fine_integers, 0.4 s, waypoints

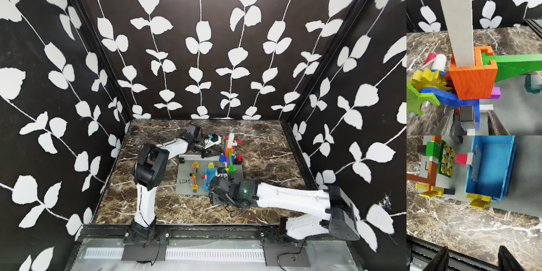R 142 -3 130, 33 34 -88, 16 -94 -30, 51. L 377 -26 137, -3 -92 -39, -100 4 -2, 34. Camera -124 59 883, 63 0 -77, 1 -100 1
14248,-282,12988,-27601,-1444,-5122,5119,37710,-2630,13685,14593,-15296,9856,3433

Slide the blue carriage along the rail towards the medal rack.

14244,-276,12987,-27599,-1455,-5097,5148,38228,-3158,13026,14996,-15221,9848,3512
